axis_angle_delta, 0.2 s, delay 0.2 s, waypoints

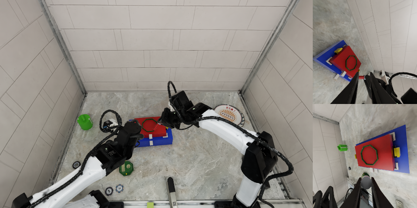R 350 34 198, 29 60 -75, -10 -76 -64, 20. L 301 157 254, 91 -8 -41, 36 -35 87, 24. Camera -122 66 886, 65 -1 -76, -1 -100 1

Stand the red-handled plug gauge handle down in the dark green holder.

right position: -4.9 5.3 -2.7; rotation: -0.73 -0.68 -0.04 21.6; gripper: 1.3
left position: -2.5 7.2 2.6; rotation: 0.67 0.54 -0.51 24.3; gripper: 2.4
